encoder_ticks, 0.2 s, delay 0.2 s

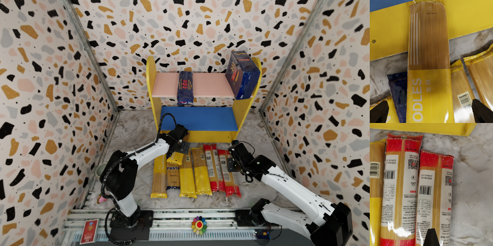R joints 34 60 47 -50 16 28, 229 -201 135, 51 2 -86, 5 -100 0, 0. L joints -36 98 70 -34 -11 -18, 353 84 102, 48 -13 -87, -27 -96 -1, 94. Camera -126 59 880, 65 -2 -76, -1 -100 1
2436,2733,2581,1482,2224,2364,0,1636,3166,2846,1663,1928,1845,94

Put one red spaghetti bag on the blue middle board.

2436,2733,2581,1482,2224,2364,0,1640,3169,2849,1630,1945,1850,95
